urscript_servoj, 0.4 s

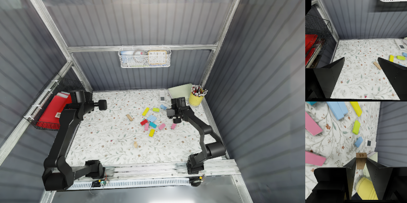R joints 10 87 53 -12 -4 -87, 402 -224 126, 67 19 -72, 72 7 69, 21. L joints 0 70 76 -44 0 1, 355 307 308, 79 1 -61, 0 -100 -2, 86. Camera -129 -53 892, 63 -1 -78, -4 -100 -2
servoj([0.1731, 1.5241, 0.9222, -0.2046, -0.0738, -1.5212]) # right
rq_move(194) # right
servoj([0.0074, 1.2131, 1.3198, -0.7643, -0.0082, 0.0197]) # left
rq_move(0) # left

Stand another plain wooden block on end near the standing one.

servoj([0.1894, 1.4417, 0.8764, -0.1944, -0.1262, -1.2510]) # right
rq_move(209) # right
